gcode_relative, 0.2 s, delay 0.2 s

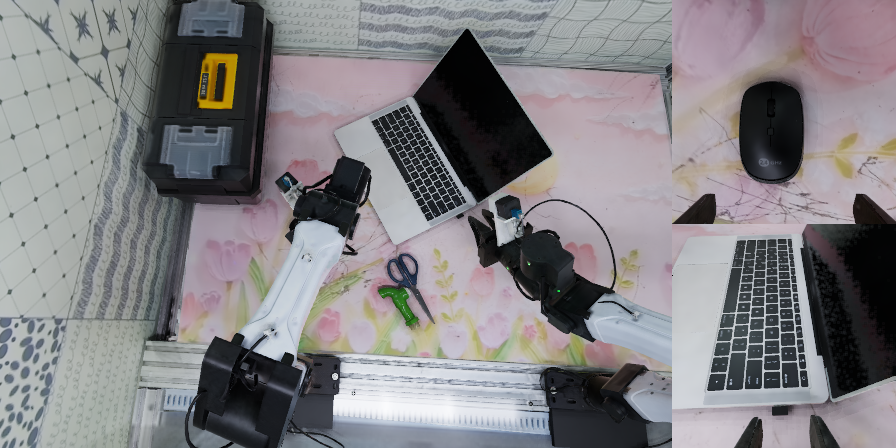R 324 -62 77, 76 39 -53, 46 -89 0, 30. L 282 264 95, 17 20 -97, 72 -70 -1, 79. Camera 113 217 836, 24 2 -97, 6 -100 0

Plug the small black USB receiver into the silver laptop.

T1 G91 G1 X-0.4 Y0.0 Z-0.6 A-0.2 B0.3 C0.2 S29.9
T2 G91 G1 X0.7 Y0.2 Z-0.2 A-0.1 B0.0 C0.2 S80.1
